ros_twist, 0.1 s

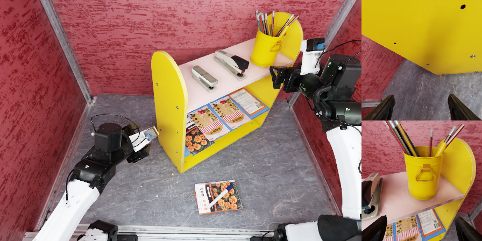R 419 -271 475, 96 20 -20, 20 -98 0, 88. L 298 192 258, 79 -40 -47, -61 -52 -60, 68. Camera -133 64 871, 64 -1 -77, 1 -100 2

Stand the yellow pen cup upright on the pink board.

finished: true
